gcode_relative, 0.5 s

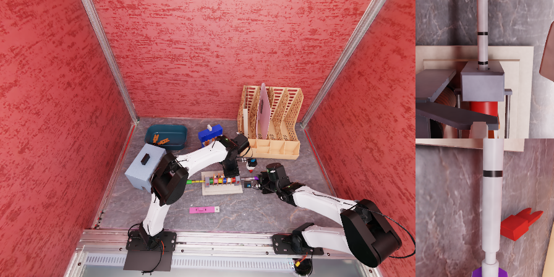R 283 -180 56, 62 22 -75, 76 8 65, 18. L 271 -38 114, 3 -24 -97, -100 -9 -1, 15. Camera -135 86 872, 63 0 -77, 2 -100 2

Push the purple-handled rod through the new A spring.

T1 G91 G1 X-1.8 Y0.3 Z-1.4 A-0.4 B0.8 C0.9 S15.2
T2 G91 G1 X0.0 Y0.0 Z0.0 A0.0 B0.0 C0.0 S0.0
